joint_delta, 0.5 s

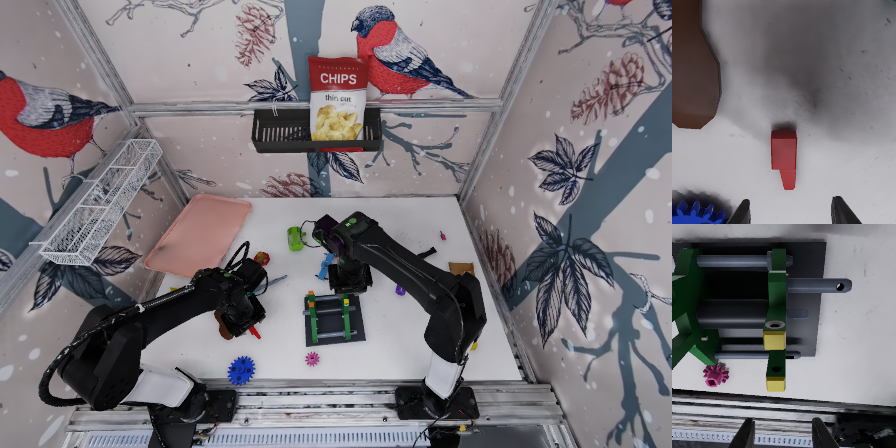R joints 43 101 96 -86 -1 38, 226 -88 183, -5 1 -100, 8 -100 -1, 27. L joints -29 83 47 -53 2 -68, 192 190 54, 0 -3 -100, 62 -78 2, 44. Camera -127 -58 881, 64 0 -77, -1 -100 -1

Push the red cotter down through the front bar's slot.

R498507505493513499499 L500501500492493499501
